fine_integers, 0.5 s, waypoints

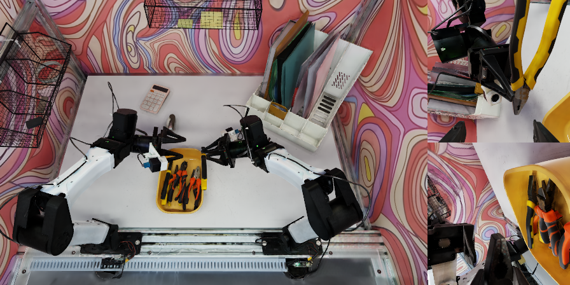R 262 -16 154, 2 94 -34, -42 -30 -86, 25. L 257 64 207, 1 -97 -23, -49 20 -85, 59. Camera -110 -45 933, 47 0 -88, 0 -100 0
26242,-1571,15431,-18817,4236,2696,2495,25691,6378,20715,5738,-21758,17176,5859

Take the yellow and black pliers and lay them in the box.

26072,-823,18936,-17752,2576,2313,0,22862,5232,21168,3124,-21846,17551,5978
